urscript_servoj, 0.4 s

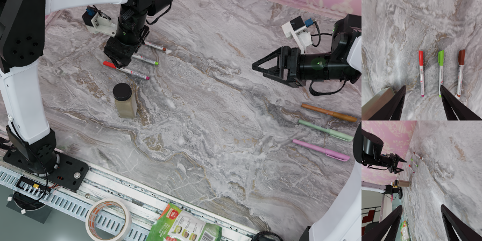R joints 7 117 84 -48 -61 -16, 376 -103 118, -5 87 -48, 46 -41 -79, 72. L joints -18 110 81 -68 -15 -106, 321 246 71, -2 29 -96, 100 -3 -3, 63. Camera -84 -78 703, 40 16 -90, 38 -93 0
servoj([0.1285, 2.0406, 1.4621, -0.8389, -1.0618, -0.2857]) # right
rq_move(50) # right
servoj([-0.3173, 1.9183, 1.4187, -1.1865, -0.2702, -1.8564]) # left
rq_move(77) # left

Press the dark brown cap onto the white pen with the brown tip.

servoj([-0.3166, 1.8829, 1.4098, -1.1836, -0.2421, -1.8748]) # left
rq_move(75) # left
